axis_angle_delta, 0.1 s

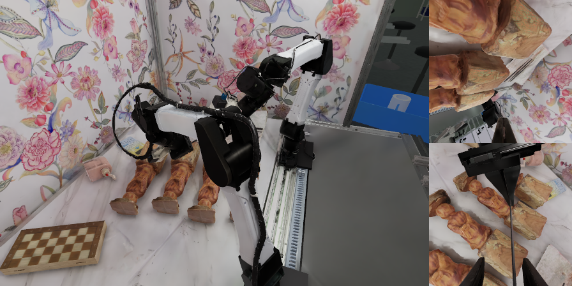R 221 -49 232, 64 27 -72, 62 -73 28, 42. L 323 -1 175, -14 -71 -69, 64 -60 48, 1. Camera 11 595 675, 28 -75 -59, -94 -34 -1

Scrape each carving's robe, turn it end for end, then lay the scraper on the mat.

right position: 0.6 0.9 1.1; rotation: 0.24 -0.64 0.73 7.3; gripper: 4.2
left position: -1.2 0.9 -0.8; rotation: 0.16 0.98 -0.15 9.4; gripper: 0.0
